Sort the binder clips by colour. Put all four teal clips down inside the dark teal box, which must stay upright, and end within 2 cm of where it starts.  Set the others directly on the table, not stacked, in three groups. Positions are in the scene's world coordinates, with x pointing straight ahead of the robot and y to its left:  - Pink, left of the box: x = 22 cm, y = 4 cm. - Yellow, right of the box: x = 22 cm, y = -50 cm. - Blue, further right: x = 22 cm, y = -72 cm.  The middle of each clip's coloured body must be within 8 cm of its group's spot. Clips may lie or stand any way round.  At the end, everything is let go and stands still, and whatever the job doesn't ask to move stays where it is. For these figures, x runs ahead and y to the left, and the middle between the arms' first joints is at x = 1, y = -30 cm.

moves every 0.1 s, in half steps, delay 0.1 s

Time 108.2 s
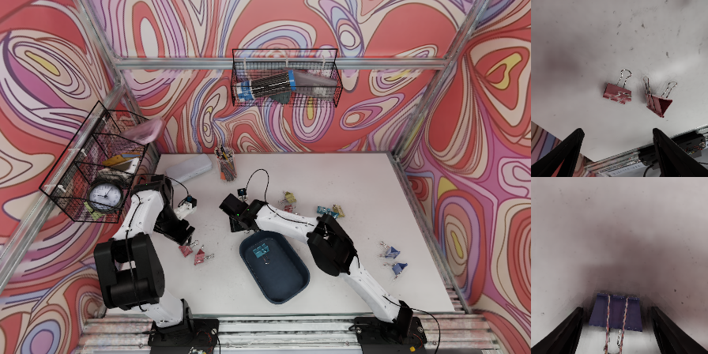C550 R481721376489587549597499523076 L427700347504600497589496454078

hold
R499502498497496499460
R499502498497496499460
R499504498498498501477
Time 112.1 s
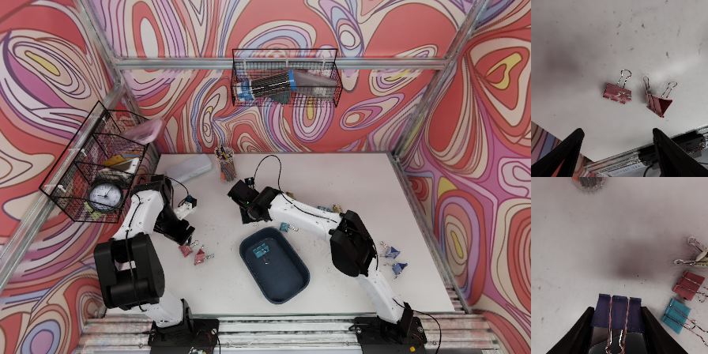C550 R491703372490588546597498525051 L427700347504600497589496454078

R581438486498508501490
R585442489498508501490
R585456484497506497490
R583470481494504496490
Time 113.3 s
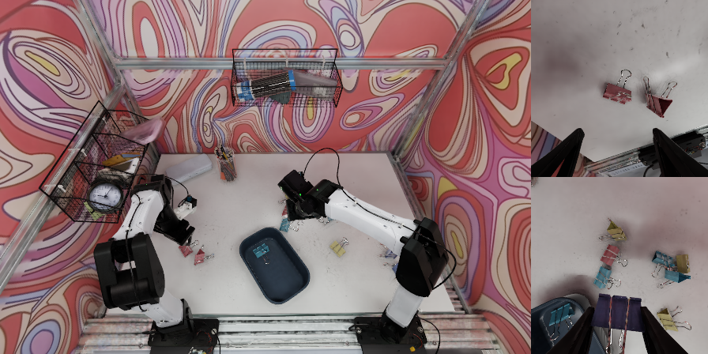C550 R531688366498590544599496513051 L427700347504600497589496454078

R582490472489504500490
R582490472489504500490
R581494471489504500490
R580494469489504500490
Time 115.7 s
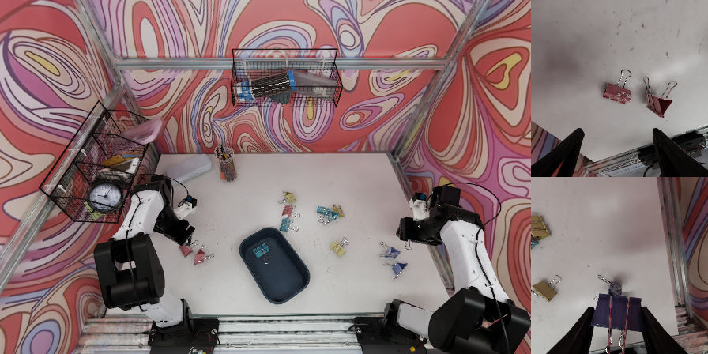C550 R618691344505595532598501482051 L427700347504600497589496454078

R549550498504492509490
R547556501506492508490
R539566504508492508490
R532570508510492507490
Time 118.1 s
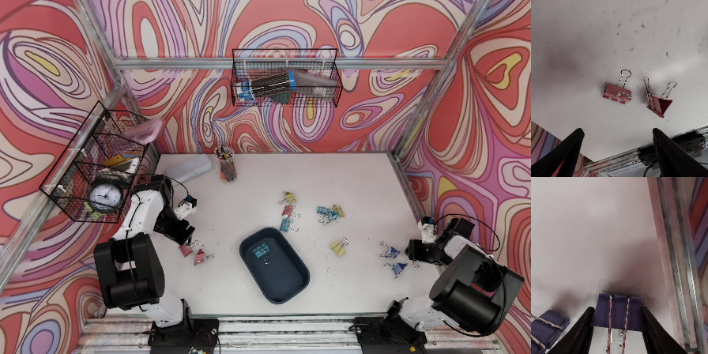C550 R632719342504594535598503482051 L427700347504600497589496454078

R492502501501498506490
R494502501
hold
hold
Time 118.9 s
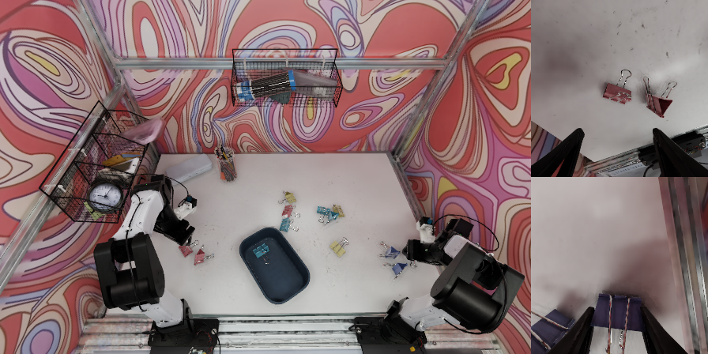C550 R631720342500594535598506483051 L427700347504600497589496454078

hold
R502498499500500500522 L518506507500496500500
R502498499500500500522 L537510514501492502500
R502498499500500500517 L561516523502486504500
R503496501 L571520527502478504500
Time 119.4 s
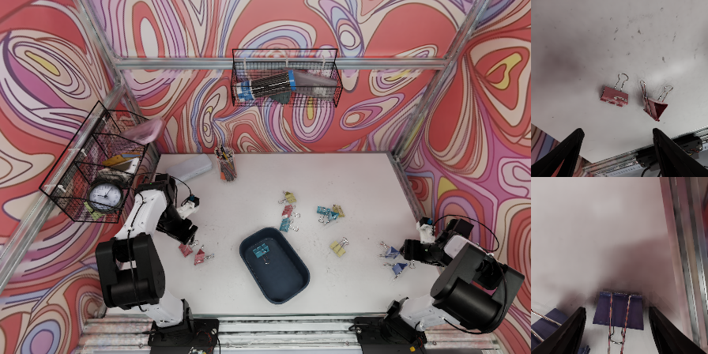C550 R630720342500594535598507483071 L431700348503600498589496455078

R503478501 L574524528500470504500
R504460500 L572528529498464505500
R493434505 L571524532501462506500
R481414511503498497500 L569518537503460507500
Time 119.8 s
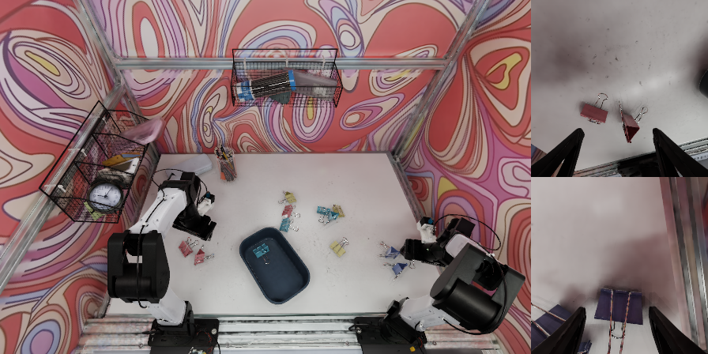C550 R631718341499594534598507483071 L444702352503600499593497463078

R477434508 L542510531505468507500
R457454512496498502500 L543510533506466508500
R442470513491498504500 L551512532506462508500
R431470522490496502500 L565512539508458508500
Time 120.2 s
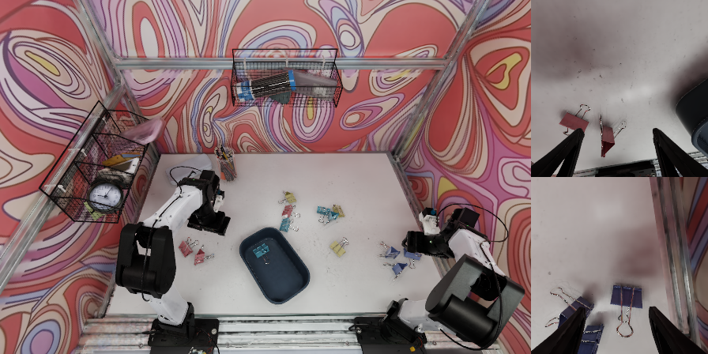C550 R627708344499593536599507486071 L455703356501600501597499476078

R432464530491496500500 L574512539509458505500
R435468531493498499493 L571512541509454505500
R436472533491498500493 L569510542509452505500
R435480531490498498492 L571510541511452504500
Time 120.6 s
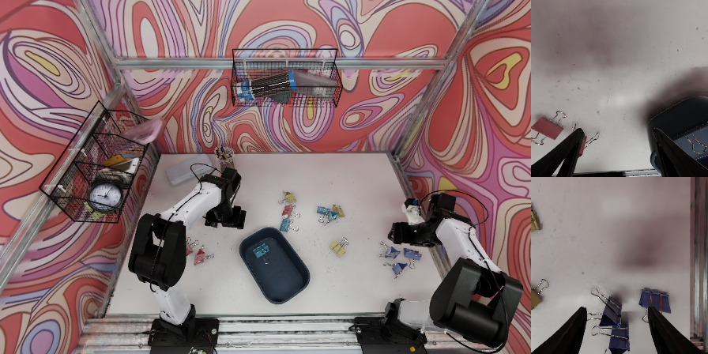C550 R614703350494595532600508495067 L468704361501600505600500493078

R436486533488498499495 L571510541511452504500
R435490531488498497493 L568510540510452502500
R436490533489498496495 L569510542510452502500
R436492533489498494494 L568512540510454502500
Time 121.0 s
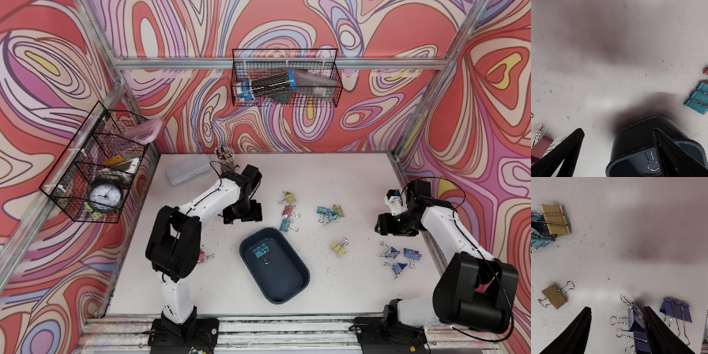C550 R602701356492596526600508501058 L482703366501600509599498513078

R437492535490498493500 L569512537512454501500
R437494537492498492500 L569512537509456500500
R436494537492496492500 L567512538509456500500
R436494537494496492500 L565512539508458499500
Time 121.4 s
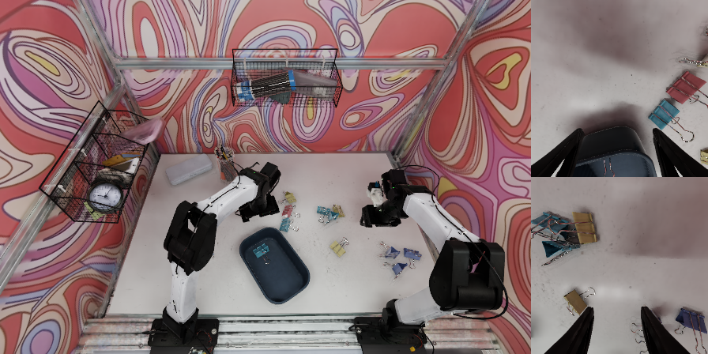C550 R589700363491598520599507509053 L497703373503599515594492533078

R436494537494498492500 L563514533506460499500
R435498536494498492500 L564514531504464500500
R437500535494498492500 L562516532503466501500
R460500524497502493500 L535518520502474504500
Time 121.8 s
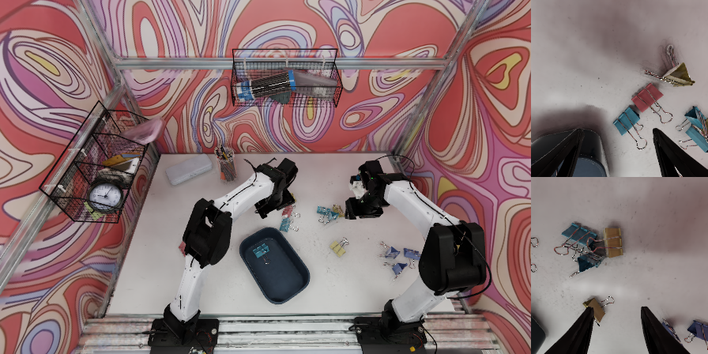C550 R576700369492598517599506515053 L511702379506598520587485547078

R465504520499502492500 L527524516499478507500
R471504519499504492500 L521526513500480509500
R465504524499502492500 L529524520501482508500
R473504518499502494500 L516528511500488509500
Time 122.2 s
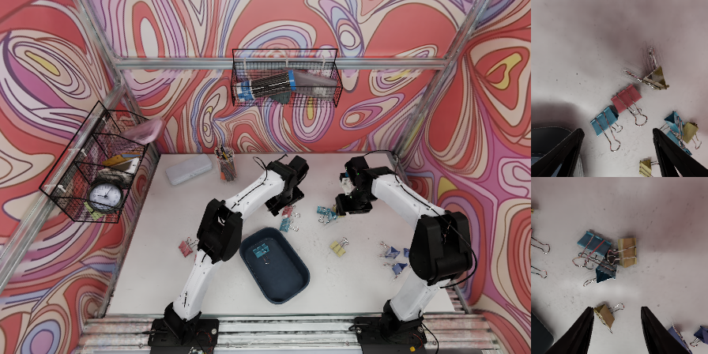C550 R570700373493599515599505516053 L518702382507597522582482555078

R483508512501504493500 L508532508498492510500
R491512510502504495500 L500536509498494510500
R490516513502504495500 L500538511498494510500
R489516516502502495500 L500540509499494512500
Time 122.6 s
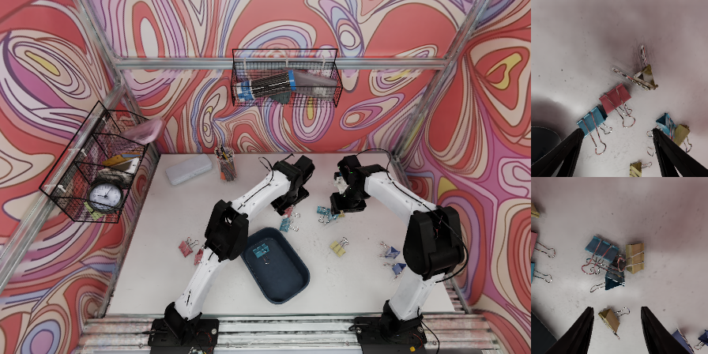C550 R568702373494599514599504516053 L521703383507597522580482557078

R489512516505502496500 L497536508499496512500
R490510517505502496500 L493536505499498512500
R494510516507504497500 L492538506500498511500
R496516515505504496500 L490540507500498511500
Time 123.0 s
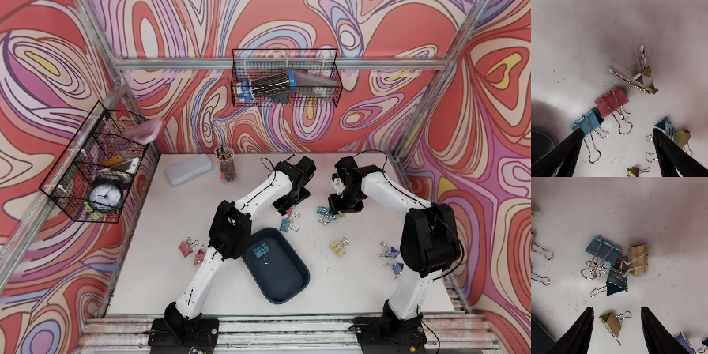C550 R567704374494599513599504516053 L522706384506598521580482558078

R497512512505504496500 L489538505500498511500
R497512508502502495500 L488538503499498512500
R498510505502502495500 L487538501499498512500
R498508505502502495500 L487538501499498512500
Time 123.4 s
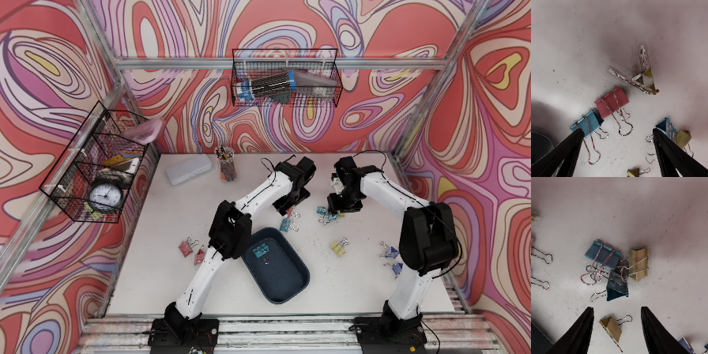C550 R567705375494599513599504516053 L522706384506598521580483558078

R498506505505502496500 L488536503499498512500
R498506505505502496500 L488534503499498512500
R499506503 L489530500500498509500
R502506499 L494516501
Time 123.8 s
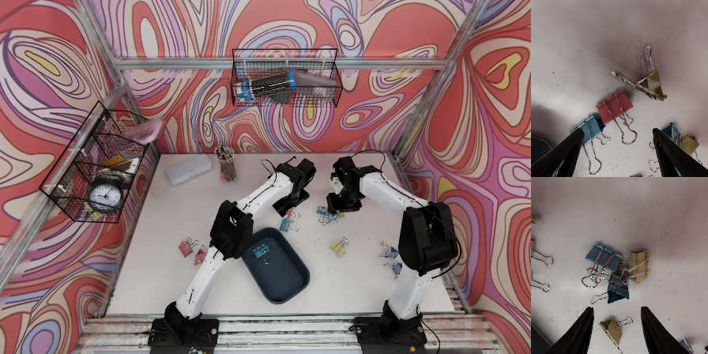C550 R566705376495599515599503516053 L521709384503598520580485559078

R503506497
R503504497 L502492504
R501502497 L503492501
L503492501
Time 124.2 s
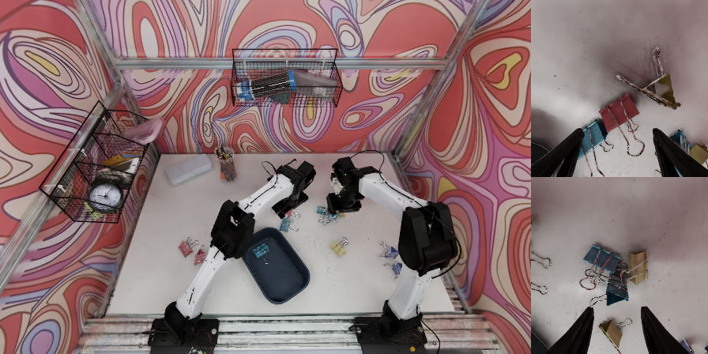C550 R566706376496599516599502515053 L520711384501598520580487559078

L502494499
L500494500
L500494500
L500494500
L499494498
L500494500
R500514500 L503508501501500497500
R499526503 L504518505502500495500
R497530503 L505522507504500494500
R497530508 L508512512505500491500
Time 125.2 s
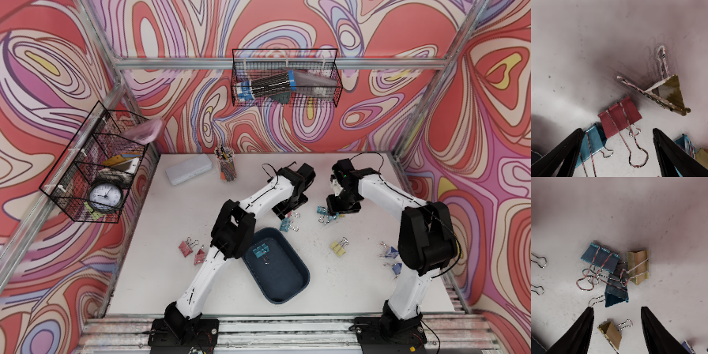C550 R567709375496599514599501515053 L520716384500598520580488559078

R496524511 L511500515505500491500
R496520511 L513492514505502491500
R496518511 L512496512503502492500
R497512508 L510496509504502494500
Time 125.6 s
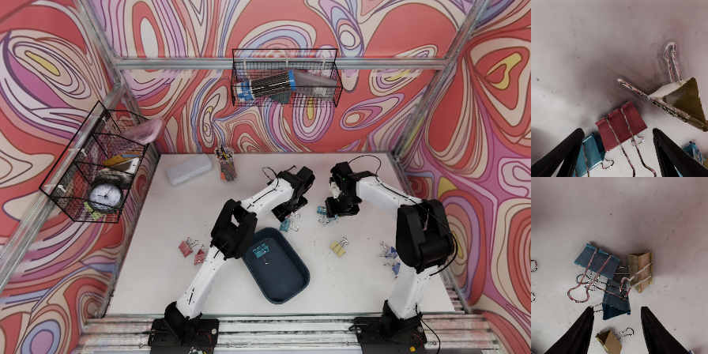C550 R566712376496599515599501515053 L521718385501598521580486559078

R497514508 L510502507
R498516505 L507508506
R498514505 L504506505
R498510505 L503506503
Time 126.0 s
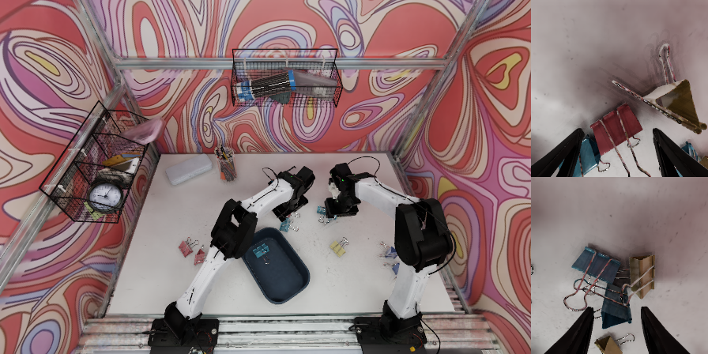C550 R566714377496599515599502515053 L522718386503597523580484559078

R498504505 L503504501
R498502505 L502504499
hold
hold
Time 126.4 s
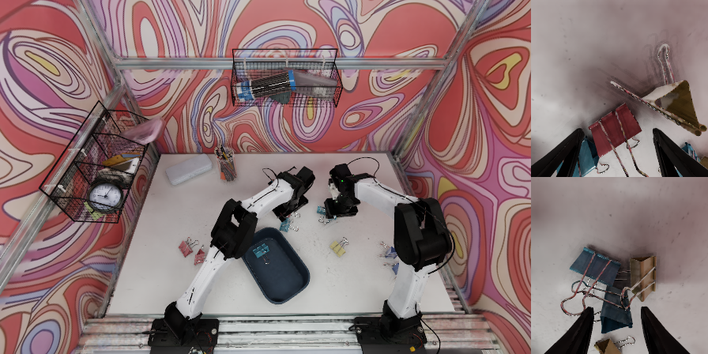C550 R566714377496599515599502515053 L522719386503597523580484558078

hold
hold
hold
hold
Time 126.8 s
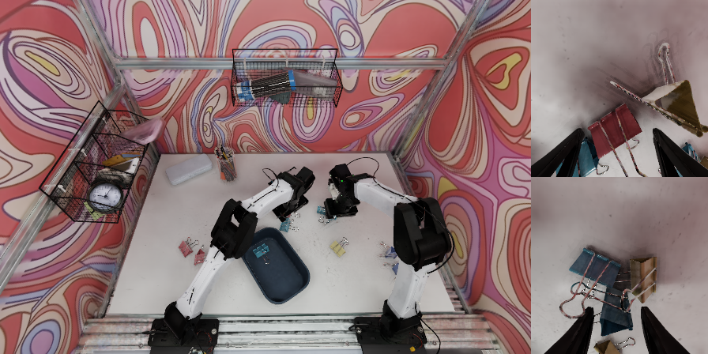C550 R566715377496599515599502515053 L522719386503597523580484558078

hold
hold
hold
R500498500501500502461 L498500501498500501460
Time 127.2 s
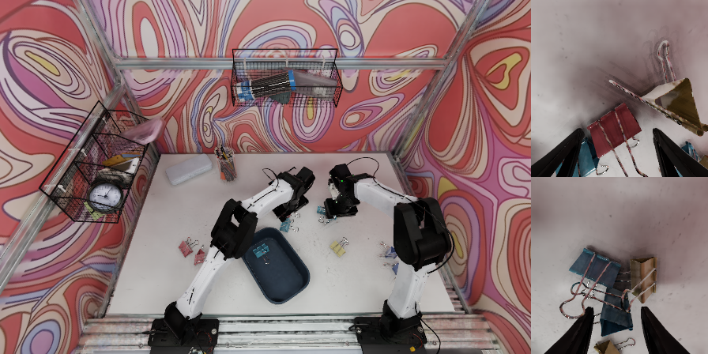C550 R566715377496599515599502515053 L522719386504597522580484558078

R501498502501500502461 L498500501498500501460
R501500502500500500481 L499500503500498500476
R502500499500500500485 L496502502500498500495
R502500499500500500485 L496504502
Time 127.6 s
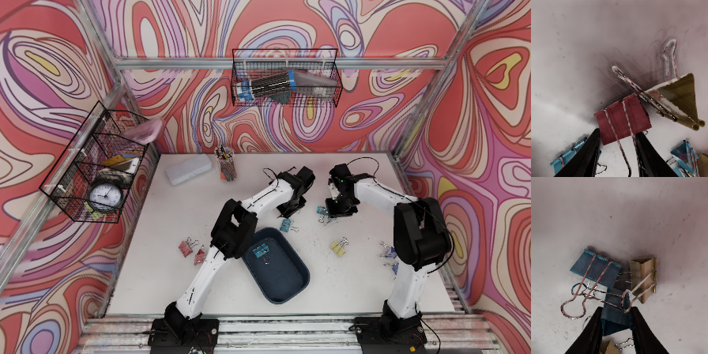C550 R566715377496599516599502515030 L523719386505597523580483558036

R502500499500500500485 L496504502
R502486499 L496488500
R502472499 L496470500
R502446499 L490442498
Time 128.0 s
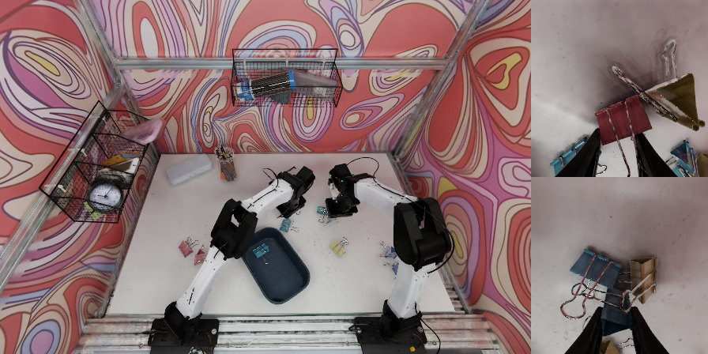C550 R566715377496599515599502515030 L522718386504597522580483558035

R501420502 L484416494
R500396504 L466404482
R502382499 L451390474
R503406492 L460408478
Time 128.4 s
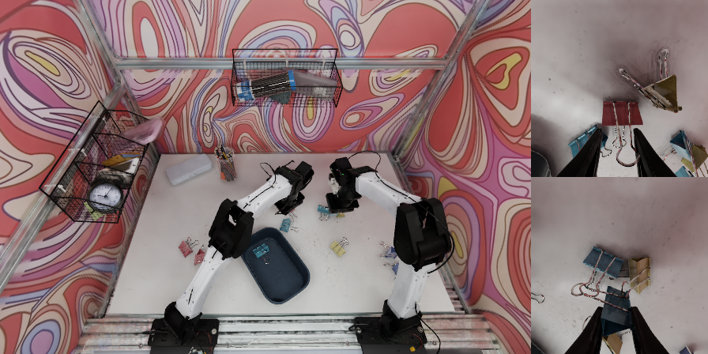C550 R566707379496599515599502515030 L519710385503598522579484559035

R505436487 L476442485
R507466482 L493482490
R505476487 L497506488495504504500
R503476492 L500506489497504503500
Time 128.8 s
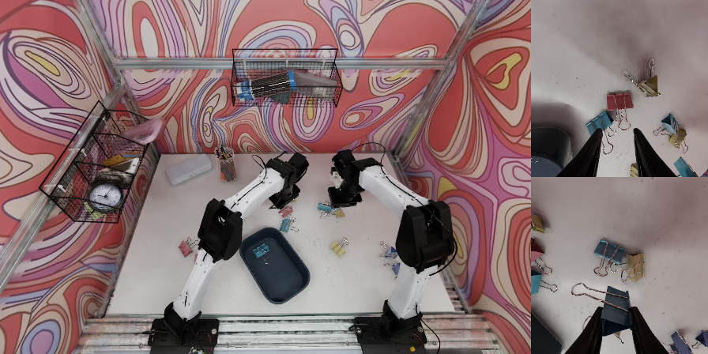C550 R566700378496599514599502515030 L515700384505597524579481559035

R501476497 L501504493
R500476500 L502504495
R501478502
R500486504
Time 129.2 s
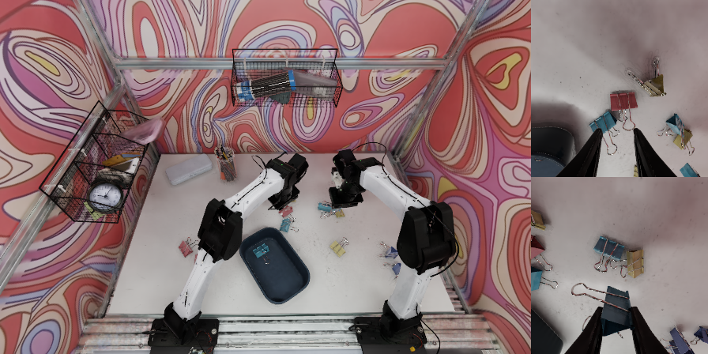C550 R566698377496599514599502515030 L515701383504597522579483558035

R499494503 L503496503
L503496503
L503496503
L502496504
L501496502
L501496502
L501496502
hold
L509508500503504507510
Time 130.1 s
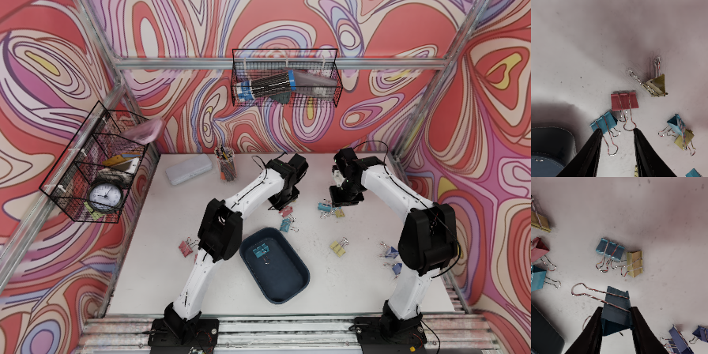C550 R566696377496599515599502515030 L514701383504597522580484558035

L517520499509506516510
L529530500514512527516
L533544501515514535511
L522558505512510532516
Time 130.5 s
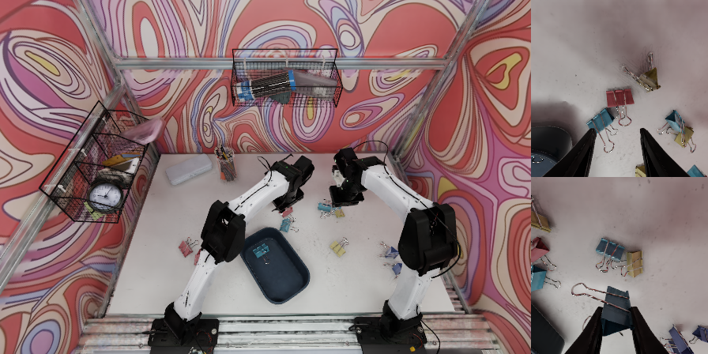C550 R566696377496599515599502515030 L519701382501596527583484554052

L503562507508504527511
L488550512504500518516
L482542519504498514511
L483548521502498510505
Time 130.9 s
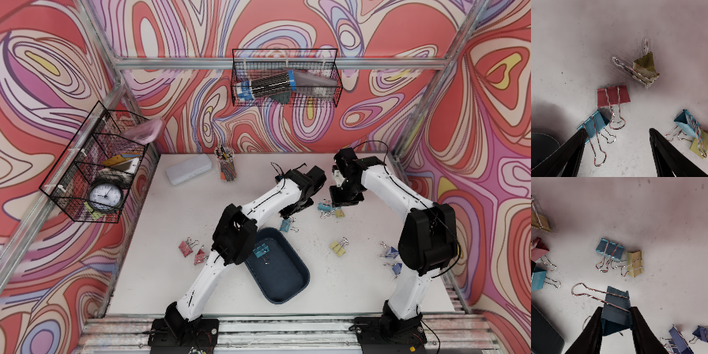C550 R566696377496599515599502515030 L523706381494595530587490549073

L481558522502496510500
L480558520500496509500
L480558520500496509500
L484552518500498509500
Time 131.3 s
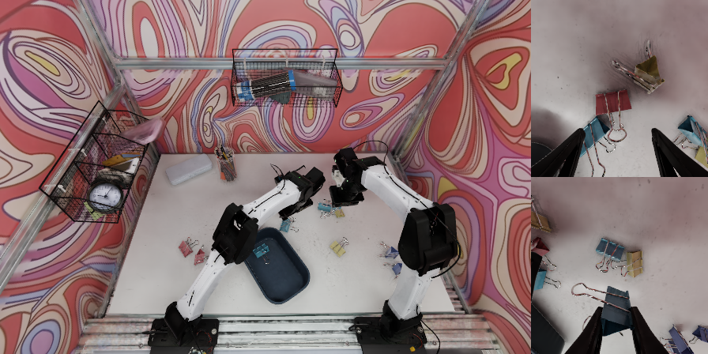C550 R566696377496599515599502515030 L522710383493595531586490549075

L483552516500498509500
L484548514500498509500
L483548512500498509500
L482548513500498509500
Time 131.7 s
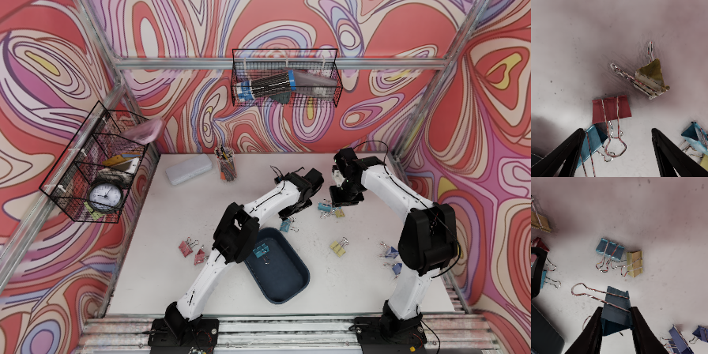C550 R566696377496599515599502515030 L523712384493595531587490549075

L482546513500498509500
L482546513500498509500
L482544513500498509500
L482542508498496510500
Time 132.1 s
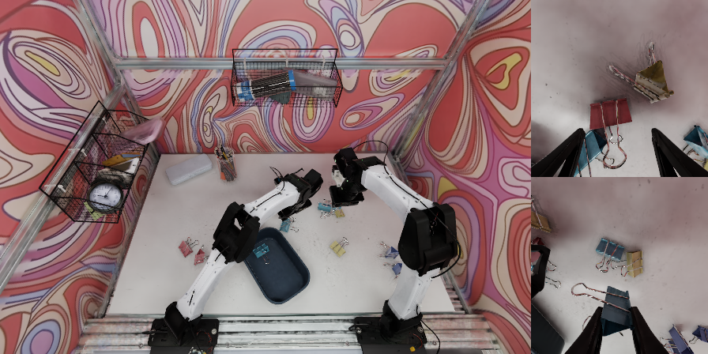C550 R566696377496599515599502515030 L522714385494595532587489549075

L482540508498496510500
L483536505498496510500
L484530507500496509500
L484528507499496507500
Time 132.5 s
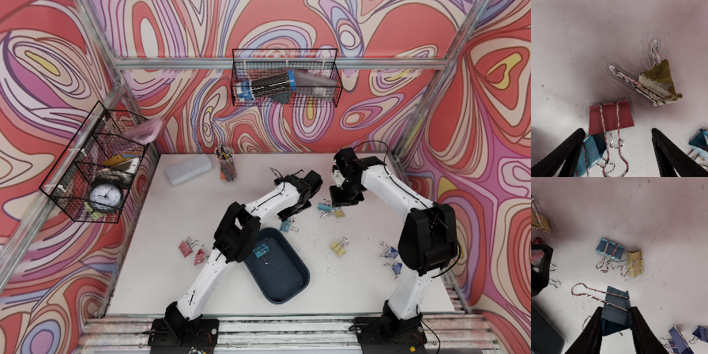C550 R566696377496599515599502515030 L522716385493595531587490549075

L484528507499496507500
L485524506499498507500
L489516505
L496506502
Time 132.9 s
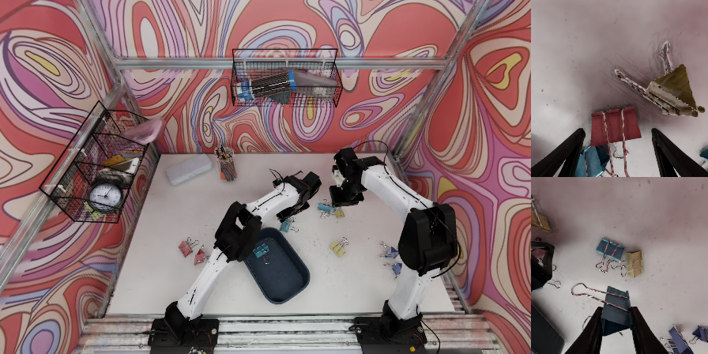C550 R566696377496599516599502515030 L520719385490595530586493550075

L501498502
hold
hold
hold
L502500499500500500460
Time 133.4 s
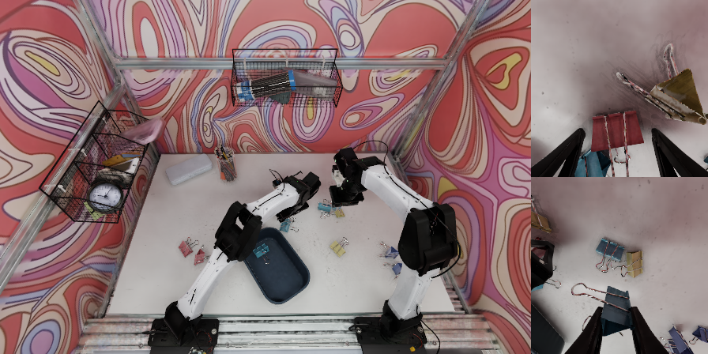C550 R566696377496599516599502515030 L520719386489595531586494550075

L502500499500500500460
L502500499500500500479
L503500501502500499485
L503500501502500499485
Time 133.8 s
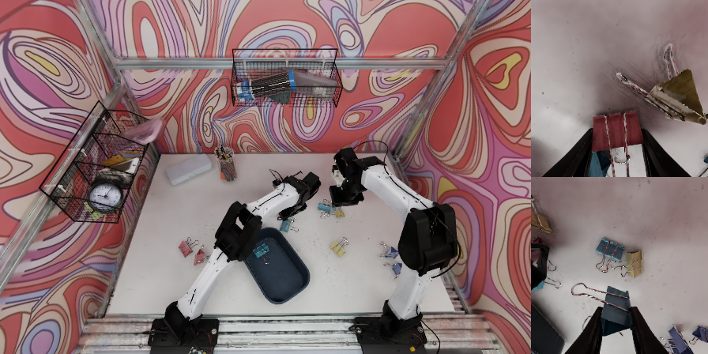C550 R566696377496599516599502515030 L520719386489595531586494550050

L502500499500500500485
L499484498
L499468498
L494440496
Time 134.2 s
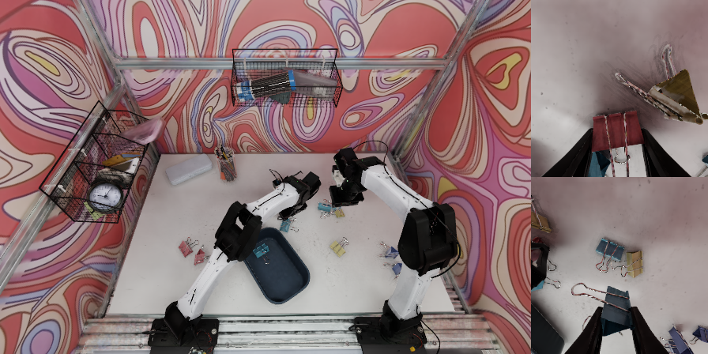C550 R566696377496599515599502515030 L520718386490594531586493550050

L484420489
L461410476
L442392469
L452398475
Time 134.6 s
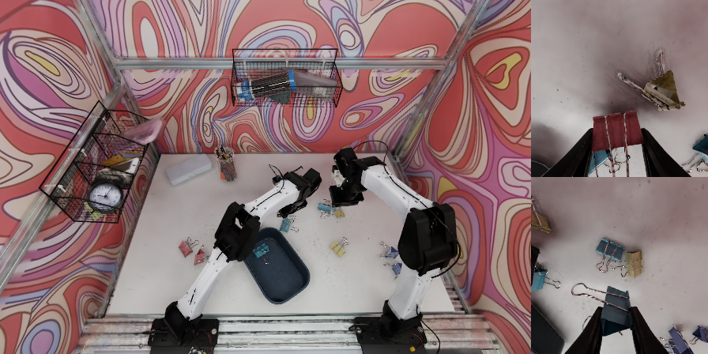C550 R566697377496599515599502515030 L518713385488595530586495550050

L468420488505500496490
L485454496
L490482491
L490482491
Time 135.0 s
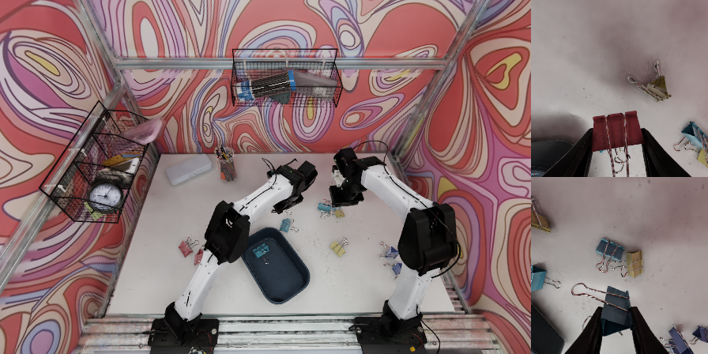C550 R566697377496599515599502515030 L514703383489594531586493550050

L492480492
L494478496
L497476499
L498480501
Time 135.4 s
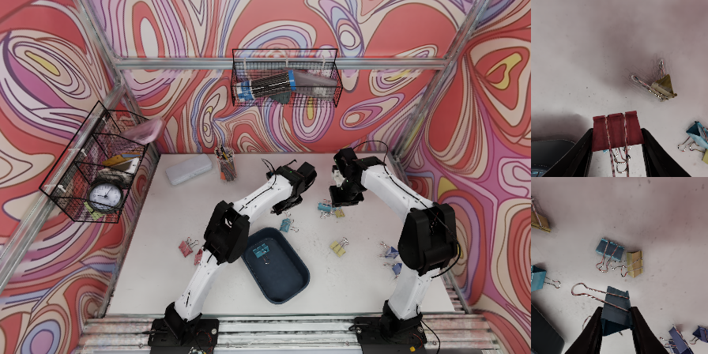C550 R566697377496599515599502515030 L514702383489594531587494550050

L498490501
hold
hold
hold
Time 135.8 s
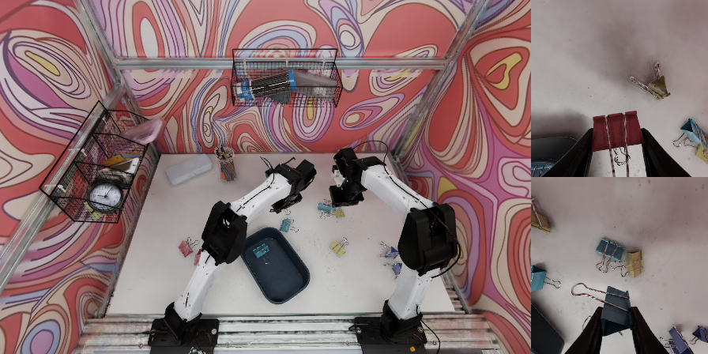C550 R566697377496599515599502515030 L513701383489594532586493550050

L502504499
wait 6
R489490485 L486494489497502499490
R481478471498498501490 L471484478
R465468450 L450472467496506500490
R454458431496498502490 L443454466498508496490
R451452419497498503490 L439452466499512494490
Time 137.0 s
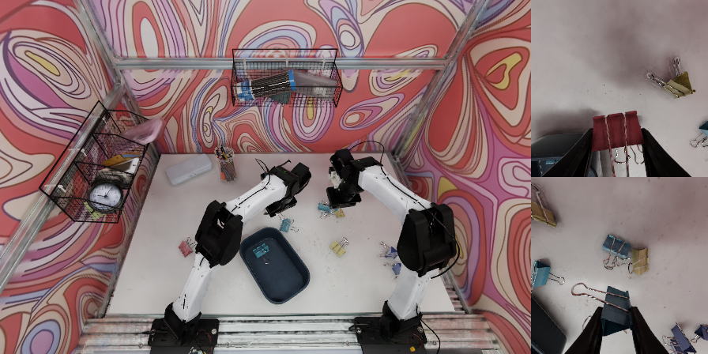C550 R561695374495599514598502518030 L505700377486595527587498549050

R454456411 L440462463499514494490
R459470407494502501490 L442474462497516493490
R460480404490502498490 L442480462495518493490
R460484406490500498490 L442482462497520493490
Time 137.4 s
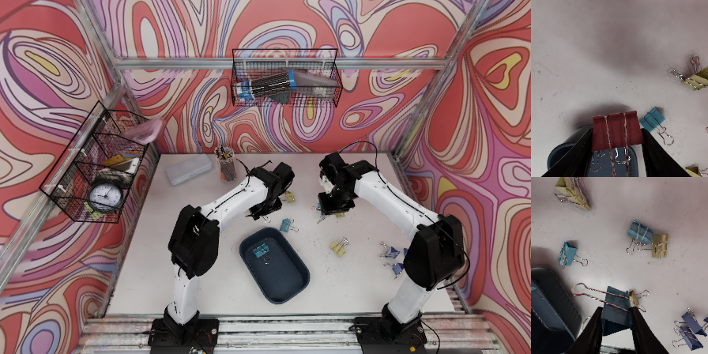C550 R551689362493599514597504523030 L492695369489596525590499544050

R461484408490502498490 L442482462497520493490
R464486409492502497490 L443484460497522493490
R464486409492502497490 L445486461499524492490
R467490410494502496490 L443490460499524492490
